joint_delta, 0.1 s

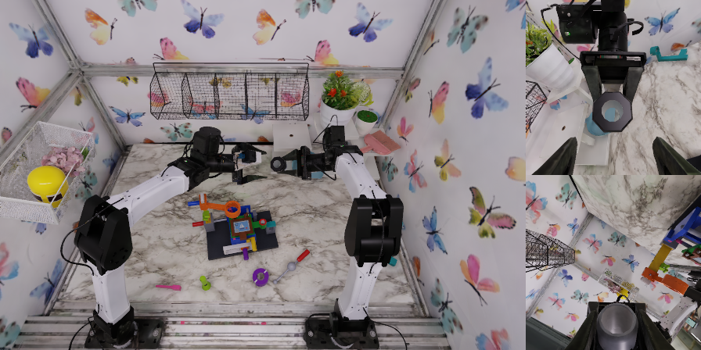R joints 2 112 96 -44 -64 88, 436 -142 247, 20 91 -36, -84 -3 -54, 36. L joints -31 113 94 -4 44 48, 409 -75 280, 21 -94 -28, -86 -4 -51, 73. Camera -125 -75 881, 63 -1 -77, 0 -100 1

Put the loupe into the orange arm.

R501498501498501499464 L484531540505487491501
